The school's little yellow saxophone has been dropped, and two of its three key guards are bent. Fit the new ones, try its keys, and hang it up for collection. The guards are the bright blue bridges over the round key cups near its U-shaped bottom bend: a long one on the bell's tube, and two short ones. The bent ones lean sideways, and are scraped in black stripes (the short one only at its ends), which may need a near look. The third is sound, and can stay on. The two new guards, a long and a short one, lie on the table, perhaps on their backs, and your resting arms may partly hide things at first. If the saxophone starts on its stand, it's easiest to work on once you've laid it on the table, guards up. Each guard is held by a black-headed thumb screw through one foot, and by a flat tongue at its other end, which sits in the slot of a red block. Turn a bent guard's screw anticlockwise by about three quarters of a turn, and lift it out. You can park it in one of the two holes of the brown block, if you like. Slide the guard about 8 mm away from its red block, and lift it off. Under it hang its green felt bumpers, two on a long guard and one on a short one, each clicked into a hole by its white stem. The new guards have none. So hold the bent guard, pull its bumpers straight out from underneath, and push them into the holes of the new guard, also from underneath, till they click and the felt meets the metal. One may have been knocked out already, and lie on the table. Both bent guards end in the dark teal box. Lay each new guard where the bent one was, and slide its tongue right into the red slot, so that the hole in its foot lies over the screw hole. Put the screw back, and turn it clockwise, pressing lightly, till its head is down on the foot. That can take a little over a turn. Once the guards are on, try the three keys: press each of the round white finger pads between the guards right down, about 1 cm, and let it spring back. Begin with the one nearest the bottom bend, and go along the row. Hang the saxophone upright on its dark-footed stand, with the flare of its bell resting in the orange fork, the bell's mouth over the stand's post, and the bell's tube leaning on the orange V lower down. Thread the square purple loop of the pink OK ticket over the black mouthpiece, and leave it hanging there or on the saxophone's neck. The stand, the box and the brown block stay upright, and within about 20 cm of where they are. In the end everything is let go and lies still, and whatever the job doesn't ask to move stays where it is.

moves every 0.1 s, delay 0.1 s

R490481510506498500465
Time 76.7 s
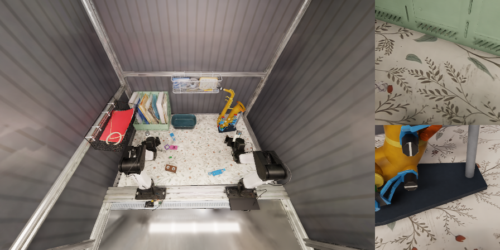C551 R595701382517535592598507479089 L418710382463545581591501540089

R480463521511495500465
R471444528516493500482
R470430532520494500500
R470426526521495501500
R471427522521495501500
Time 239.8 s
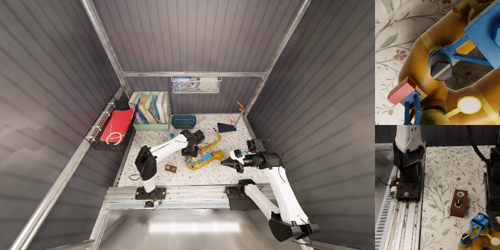C551 R545650305404528500501502600000 L503691334504600503599497486045

L464494485499470499500
L465496485499471499500
L465497484499471499500
L465499483499471500500
L466500481499470500500
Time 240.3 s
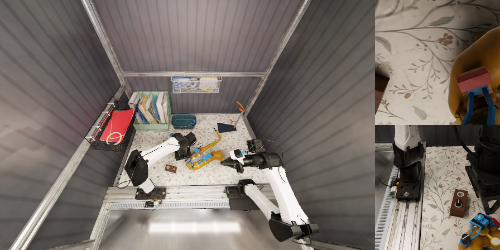C551 R545650305404528500501502600000 L491694330502600502598497520045

L467501481499470500500
L467503480499470500500
L468503480499472500500
L471503481499475500500
L476501483499478500500
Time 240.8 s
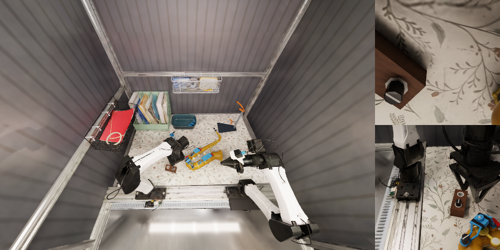C551 R545650305404528500501502600000 L480698325501600501586499551045

L482502486500483500500
L486503487500487500500
L487503488499490500500
L488502490499491501500
L489501490500492500500
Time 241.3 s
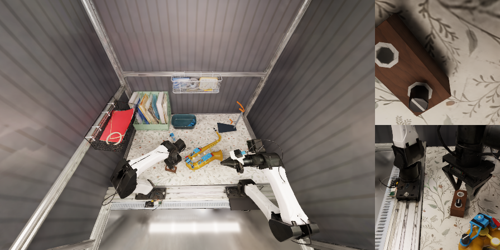C551 R545650305404528500501502600000 L475702322500600500577500564045

L489501489500493500500
L488501489500493500500
L489499491500494500500
L491497492500495500500
L492495492499497501500
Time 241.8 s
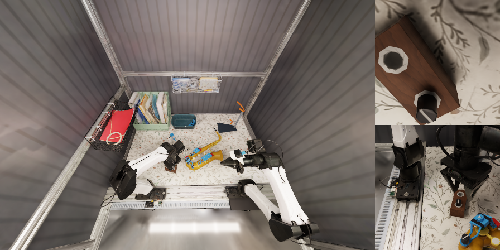C551 R545650305404528500501502600000 L474704322501600500573499569045

L492494491
L492494491
L492494491
L492495491
L493497492
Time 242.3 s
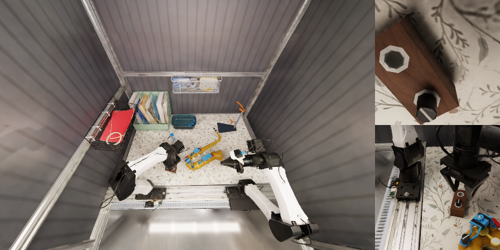C551 R545650305404528500501502600000 L474703321501600501572498570045

L494500494
L496501496
L498500498
hold
hold
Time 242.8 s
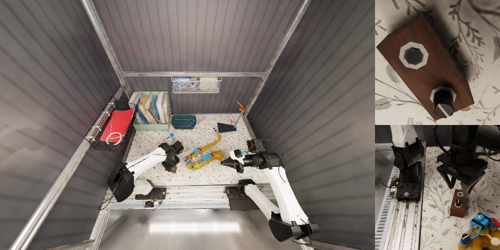C551 R545650305404528500501502600000 L472703319499600499571501570045

hold
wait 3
L502507501501506499485
L503513501501513499485
L503519502501516499491
L505519504502517499500
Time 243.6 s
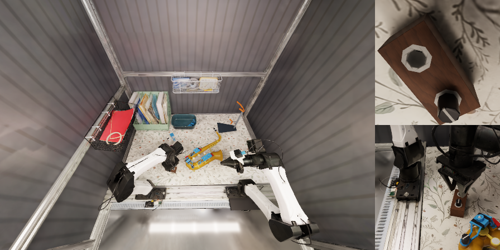C551 R545650305404528500501502600000 L471705318499600499574502567031

L506515505502514498500
L506514505501511499500
L505513505501508499500
L505513504501506499500
L504513503501504499500
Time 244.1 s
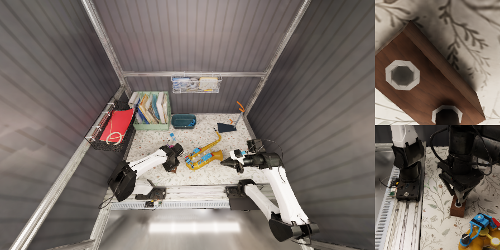C551 R545650305404528500501502600000 L471710319500600500582500558031

L504513504501503500500
L504513504
L504510503
L503507503
L503505503
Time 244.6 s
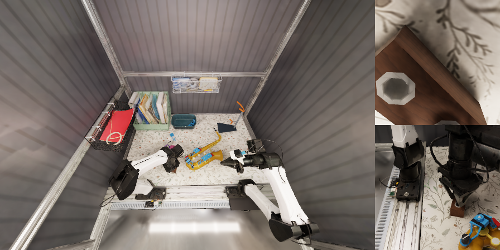C551 R545650305404528500501502600000 L472713319500600500582500557031

L503505503
L502505502
L502505502
L501504502
L501502501
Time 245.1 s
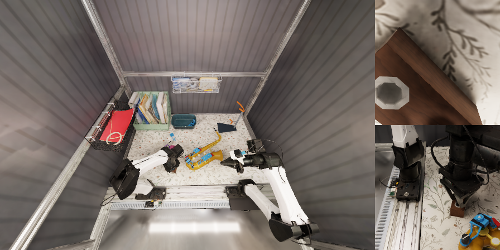C551 R545650305404528500501502600000 L472713319500600500583500557031

hold
hold
hold
hold
L500500500499500500469
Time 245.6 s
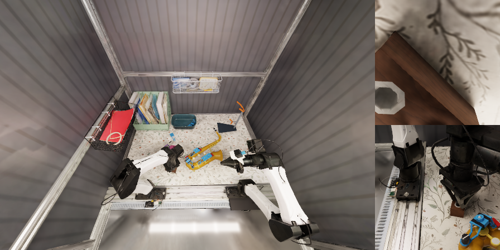C551 R545650305404528500501502600000 L472714320500600501583500556031

L500500499499500500469
L500500500499500500486
L500500500499500500486
L500500500499500500486
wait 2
L501489499
L501479499
L503465501
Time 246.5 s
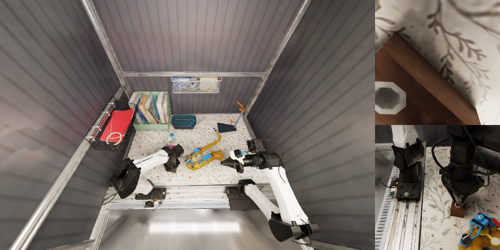C551 R545650305404528500501502600000 L472713320499600500583501555014

L504455502501499499490
L516447507501496499490
L527444510501493499490
L536444510500491500490
L537449508498488501490
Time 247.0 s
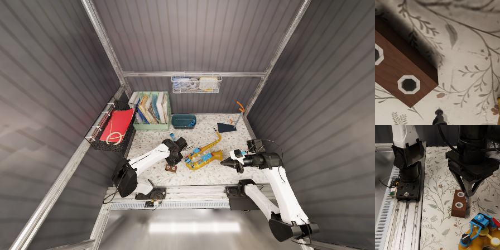C551 R545650305404528500501502600000 L480696325502600503583497556014

L538456502497486502490
L541459500497484502490
L541475495497484502490
L538489492497484503490
L533499490497485503490
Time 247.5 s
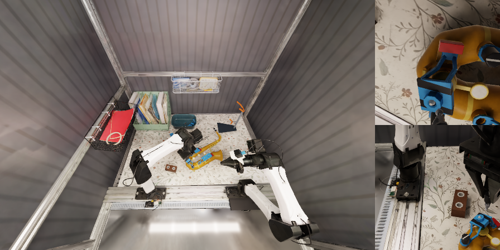C551 R545650305404528500501502600000 L501681329503600502576496565014

L533504492498485502490
L532505495499486500490
L529505496500487500490
L525504497500489499490
L519500498501491499490
